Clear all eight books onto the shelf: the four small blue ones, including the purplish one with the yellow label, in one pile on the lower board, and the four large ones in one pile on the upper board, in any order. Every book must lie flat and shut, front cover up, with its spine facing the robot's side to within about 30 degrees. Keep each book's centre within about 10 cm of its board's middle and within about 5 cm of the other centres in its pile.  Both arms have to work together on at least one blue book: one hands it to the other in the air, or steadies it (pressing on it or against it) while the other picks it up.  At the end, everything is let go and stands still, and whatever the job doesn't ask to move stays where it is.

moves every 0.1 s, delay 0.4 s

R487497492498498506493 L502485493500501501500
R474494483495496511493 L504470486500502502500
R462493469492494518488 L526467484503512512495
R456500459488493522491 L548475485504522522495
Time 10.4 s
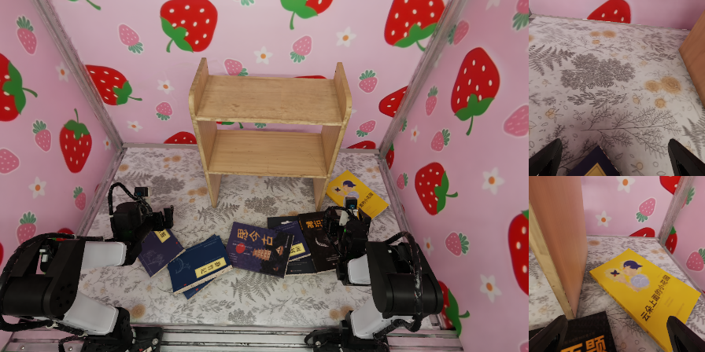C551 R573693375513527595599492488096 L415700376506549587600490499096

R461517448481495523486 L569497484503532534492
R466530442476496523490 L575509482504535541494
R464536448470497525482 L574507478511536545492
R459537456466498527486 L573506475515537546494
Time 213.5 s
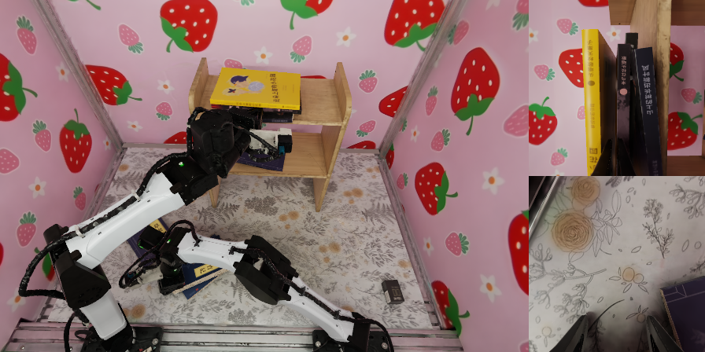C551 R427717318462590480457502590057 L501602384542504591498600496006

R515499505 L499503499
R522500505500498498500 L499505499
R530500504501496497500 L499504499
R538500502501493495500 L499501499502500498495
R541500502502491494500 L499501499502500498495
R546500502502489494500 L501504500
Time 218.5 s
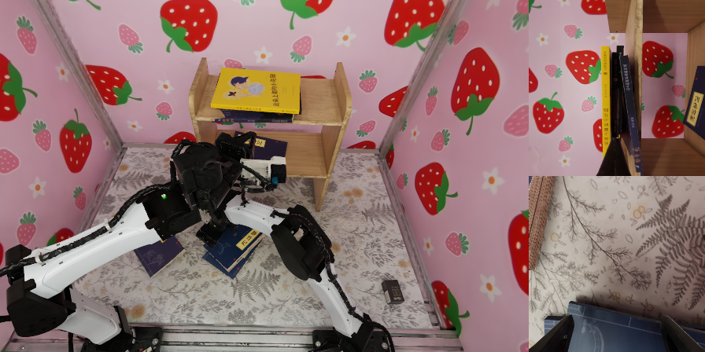C551 R463712362473595516558502582084 L497604365542503591498600497000

R487468512507502507500
R487468511507502507500
R488470510507501507500
R491475507505500505500
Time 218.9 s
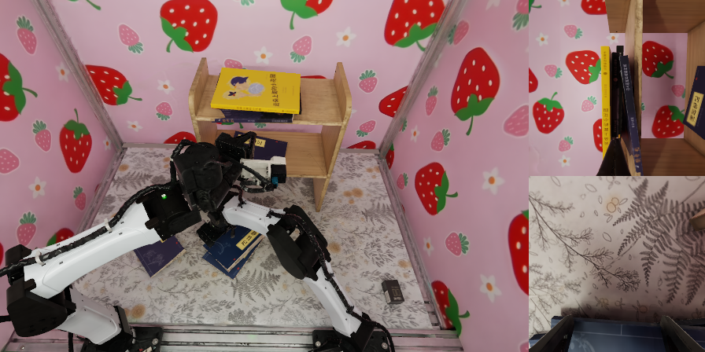C551 R464714363477595518565501576084 L497604365542503591498600497000

R494480505504500504500
R495481504504500504500
R497485502503500503500
R498491501
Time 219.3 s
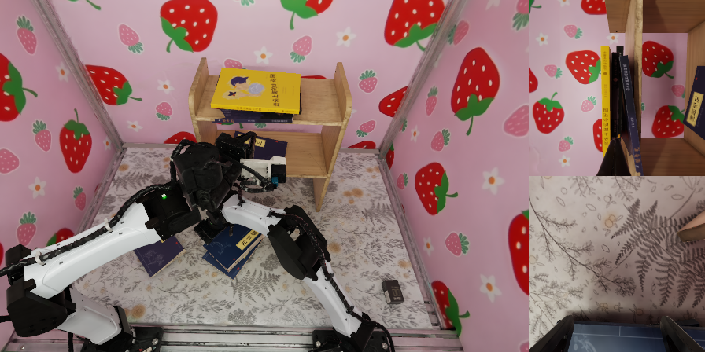C551 R462711365475594522566500575084 L497604365542503591498600497000

hold
R501506499
R501507499
R502507499
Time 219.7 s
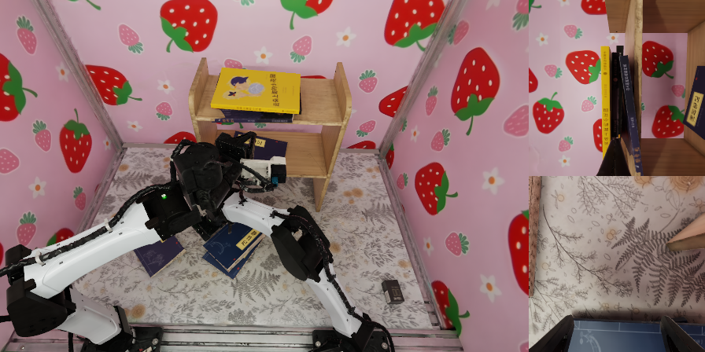C551 R461706366471592525566500575084 L497604365542503591498600497000

R502507499
R502507499
R502506499
R502506499
R502505499
R501505499
R500503500
R500503500
R500503500
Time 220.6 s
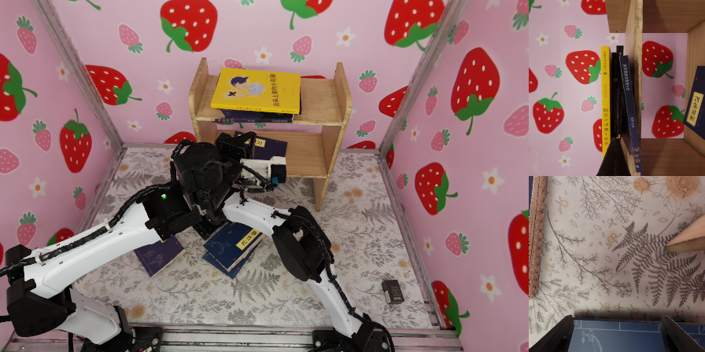C551 R460705366471592526566500575084 L497604365542503591498600497000

R500503500
R500503500
R500503500
R500503500
R500502500
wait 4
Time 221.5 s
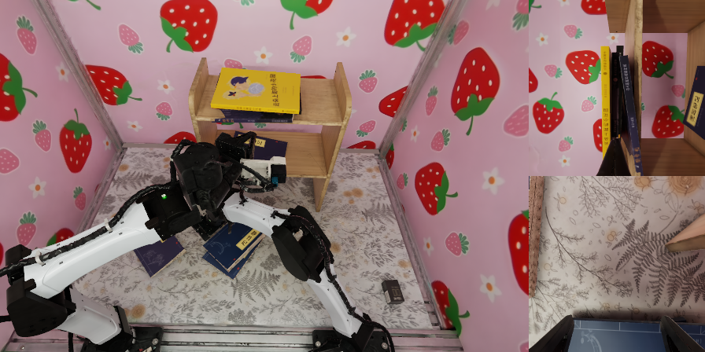C551 R461706366471592525566500575084 L497604365542503591498600497000

R501507500500500502500
R502516500500500504500
R502523499500500503500
R501521500500500503500
R495512503502500504500
R496512504502500504500
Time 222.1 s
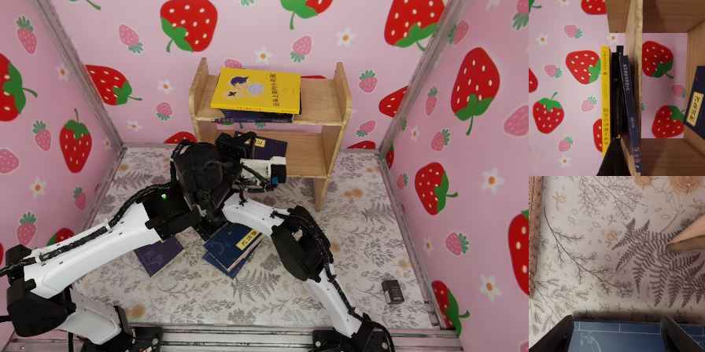C551 R461708366471592525566500575084 L497604365542503591498600497000

R498514502
R500514501
R499511501
R500508500
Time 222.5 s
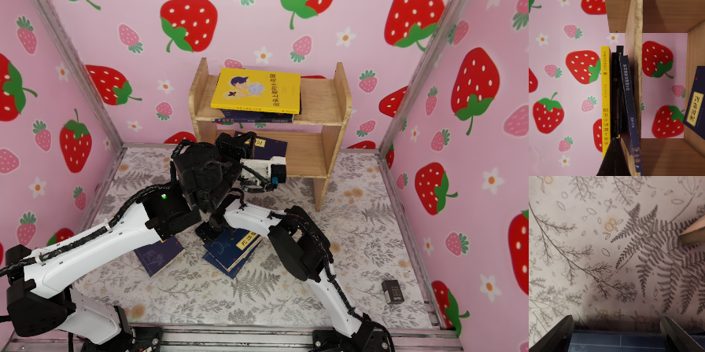C551 R461714365470592526566500575084 L497605365542503591498600497000

R500506500
R501505500
R501504499
R502505499
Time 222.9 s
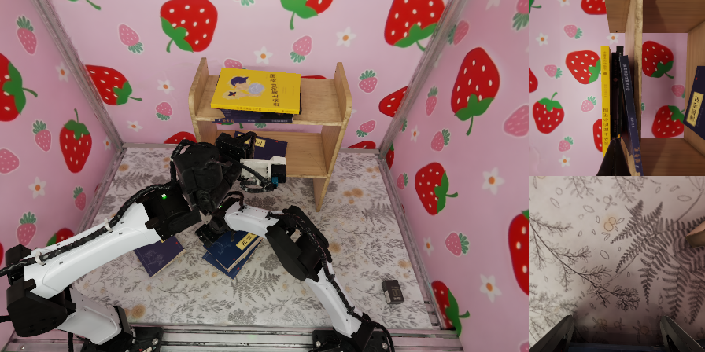C551 R461717366470592527566500575084 L497605365542503591498600497000

R502505499
R502504499
R501503498
R502502498
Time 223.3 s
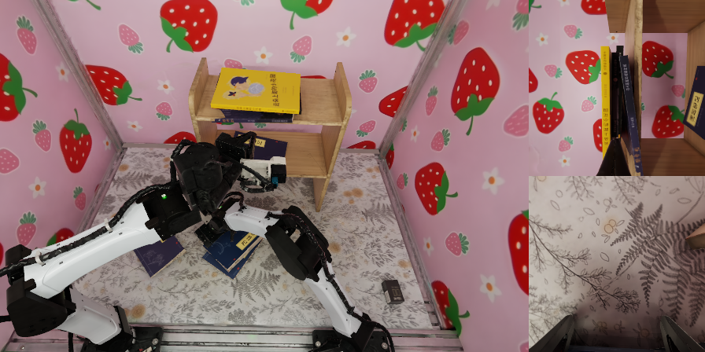C551 R461717366469591527566500575084 L497605365542503591498600497000

R502502499
R502502499
R502502499
R502502499
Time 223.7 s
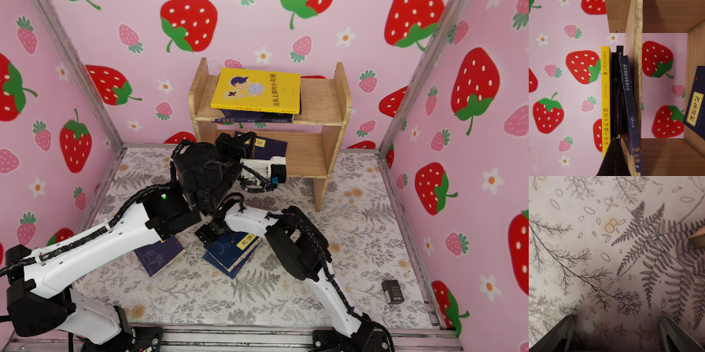C551 R461718366469591527566500575084 L497605365542503591498600497000

R502501499
R502501499
R502501499
R502501499
R502501499
R506499495
R511496491
R514496484499497499500
R516496478499494499500
R515496474499490499500
R514496472499487499500
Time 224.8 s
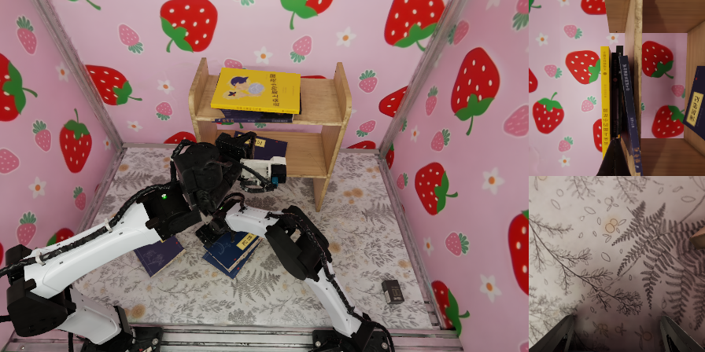C551 R461718365467590527566502575084 L497605365542503591498600497000

R515496469499483499500
R516497466499481499500
R517496463499479499500
R518497463499477499500
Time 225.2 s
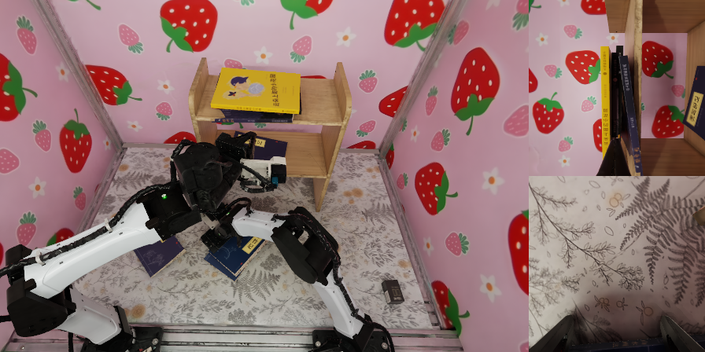C551 R466718360466591525562501579084 L497605365542503591498600497000

R519496463500476499500
R521496463500475499500
R524497464500475499500
R527497466500474499500
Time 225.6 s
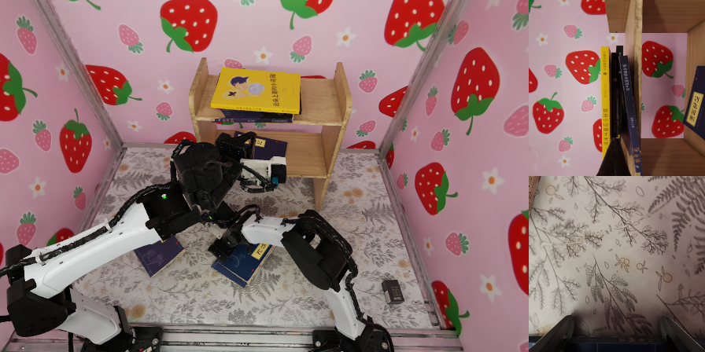C551 R471718352463591520550502587084 L497605365542503591498600497000

R531497467500473499500
R535497468500472499500
R541497470500471499500
R545497470500469499500
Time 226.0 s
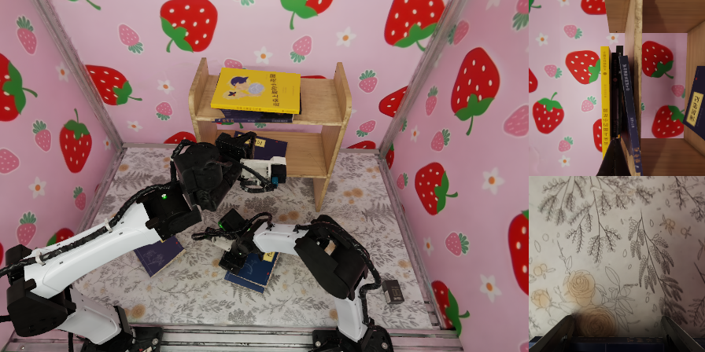C551 R477718342460591511530502595084 L497605365542503591498600497000

R548497472500468499500
R550497473500467499500
R552497477500466499500
R553498479500465499500
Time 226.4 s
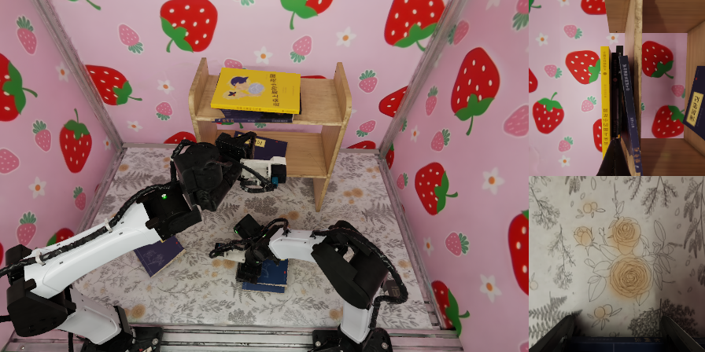C551 R488718333458591501506502600084 L497605365542503591498600497000

R540496480500469499500
R526494478500473500500
R520491485500481499500
R521489493500488500500
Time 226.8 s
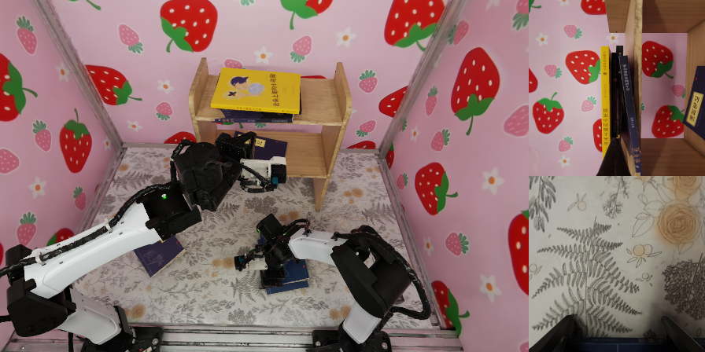C551 R505718327460591488475502597084 L497605365542503591498600497000

R524488502500493500500
R526487509501495501500
R526486512502496501500
R527485513502496501500
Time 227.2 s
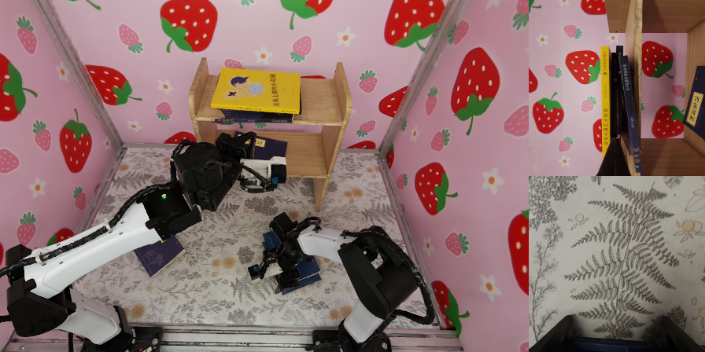C551 R512717323463591480457503590084 L497605365542503591498600497000

R526485514502496500500
R526485515502496500500
R524485514502496500500
R523487513502496500500
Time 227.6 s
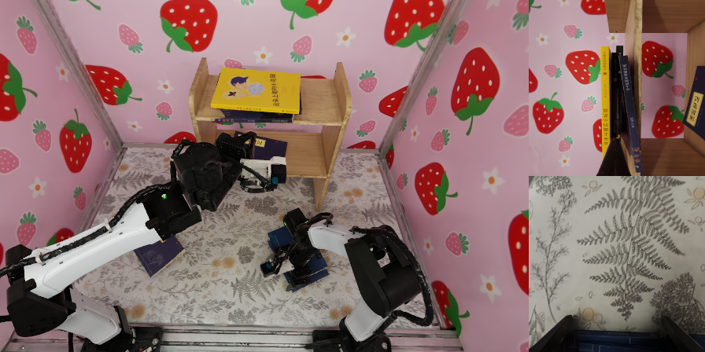C551 R520717326463590478457504590084 L497605365542503591498600497000

R515485507501496500500
R507481502500496500500
R502474501499498500500
R501467501499502501500
